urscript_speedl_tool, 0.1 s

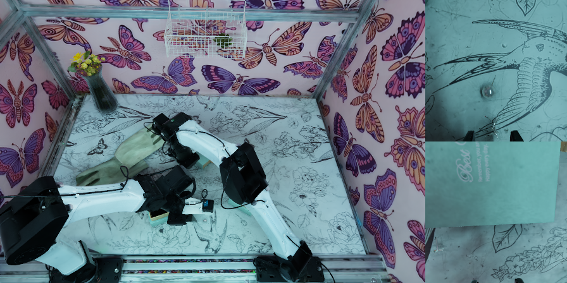R -74 797 438, 8 99 6, 68 -1 -73, 27. L -41 801 246, 50 87 -6, -12 0 -99, 28. Camera 851, 2 83 56, 100 -3 0

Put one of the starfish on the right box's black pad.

speedl(in_tool([0.000, -0.039, 0.004, 0.10, 0.11, -0.48]), a=5) # right
rq_move(184) # right
speedl(in_tool([0.000, 0.000, 0.000, 0.00, 0.00, 0.00]), a=5) # left
rq_move(178) # left
